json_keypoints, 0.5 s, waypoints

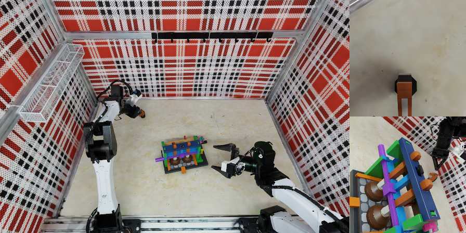R 231 -109 189, 33 92 -21, 72 -10 69, 78. L 582 277 87, 51 -39 -77, -61 -80 0, 42. Camera -121 64 886, 64 -1 -77, -1 -100 0
{"right": {"points": [190.6, -219.6, 214.2, 195.4, -104.4, 155.0, 265.9, -114.4, 222.8]}, "left": {"points": [520.9, 323.2, 179.7, 562.8, 252.1, 87.2, 600.4, 301.5, 87.1]}}

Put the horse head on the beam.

{"right": {"points": [190.7, -219.7, 214.3, 195.1, -104.4, 154.9, 266.0, -114.3, 223.0]}, "left": {"points": [548.2, 301.0, 132.8, 589.4, 230.7, 39.5, 626.8, 280.0, 39.3]}}
